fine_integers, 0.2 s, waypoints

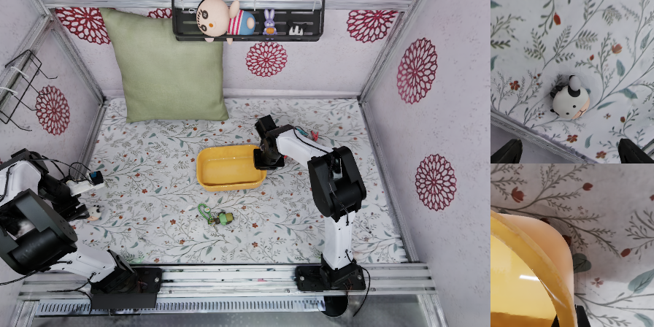R 378 -118 40, 15 15 -98, 8 -99 -14, 4. L 214 468 93, 4 -9 -100, -83 -56 1, 80. Camera -108 -36 890, 51 -2 -86, -1 -100 1
37805,-11810,3970,-29803,-1000,-2399,385,21354,46750,9280,27216,-14471,1199,7960

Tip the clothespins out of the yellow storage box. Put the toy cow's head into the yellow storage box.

37593,-11898,3880,-29784,-1097,-2316,0,21349,46748,9293,27234,-14451,1176,8040
